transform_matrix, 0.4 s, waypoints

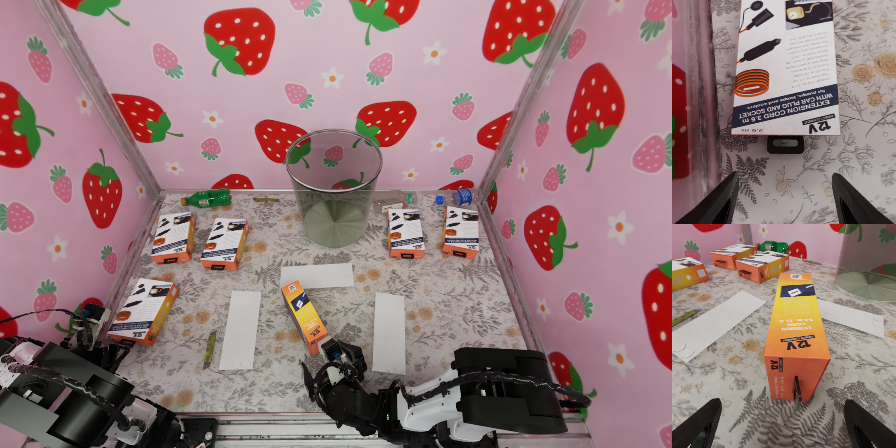R 148 -30 80, 78 51 -36, 54 -84 -2, 94. L 171 474 77, 56 -10 -82, -17 -99 0, 72. Camera -116 -57 885, 63 0 -77, -1 -100 0
right matrix: 0.317 0.538 0.781 0.148 0.177 -0.843 0.508 -0.030 0.932 -0.023 -0.363 0.080; gripper: 0.094
left matrix: 0.810 -0.166 0.563 0.171 -0.134 -0.986 -0.097 0.474 0.571 0.003 -0.821 0.077; gripper: 0.072

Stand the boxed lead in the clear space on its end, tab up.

right matrix: 0.298 0.500 0.813 0.153 0.172 -0.866 0.469 -0.034 0.939 0.000 -0.344 0.084; gripper: 0.095
